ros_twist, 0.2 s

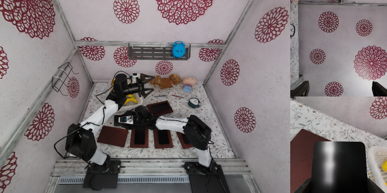R 255 203 138, 17 87 -46, 91 5 42, 73. L 361 24 388, 34 -94 0, 2 1 100, 91. Camera -135 67 876, 64 -1 -77, 1 -100 2

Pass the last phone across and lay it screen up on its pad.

right_twist: {linear: {x: -0.053, y: 0.124, z: -0.062}, angular: {x: -0.33, y: 0.51, z: -0.26}}
right_gripper: {position: 0.032}
left_twist: {linear: {x: 0.000, y: 0.000, z: 0.000}, angular: {x: 0.00, y: 0.00, z: 0.00}}
left_gripper: {position: 0.092}
